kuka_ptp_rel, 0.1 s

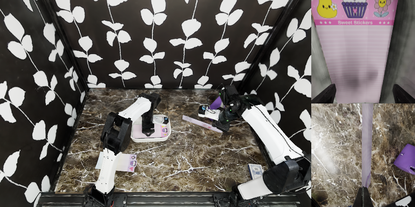R joints 14 87 88 -78 -5 -53, 296 -216 212, 20 15 -97, 91 -41 13, 0. L joints -26 127 106 -72 0 60, 369 114 55, -7 1 -100, -100 -5 7, 82. Camera -119 87 878, 64 -2 -77, -1 -100 2

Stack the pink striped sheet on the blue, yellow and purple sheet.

R: GRIP(0.0)
L: PTP_REL {A1 -0.01, A2 -0.11, A3 -0.23, A4 0.28, A5 -0.09, A6 -0.03}
L: GRIP(82.7)
